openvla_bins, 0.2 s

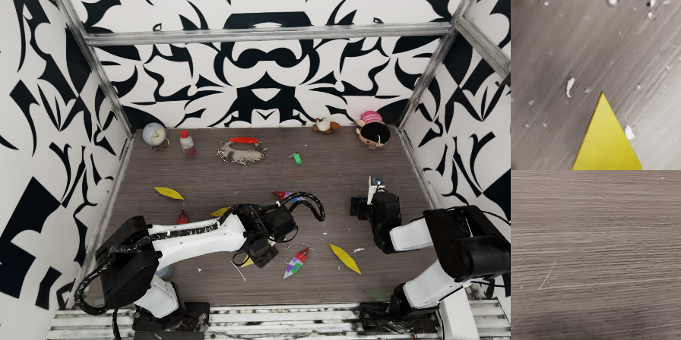R 386 95 966, 18 -37 91, 98 -2 -20, 95. L 12 230 821, 8 42 91, 62 69 -37, 32. Camera 882, -1 -60 -80

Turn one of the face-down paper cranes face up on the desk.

128 128 128 128 128 128 247 130 120 129 148 145 140 70
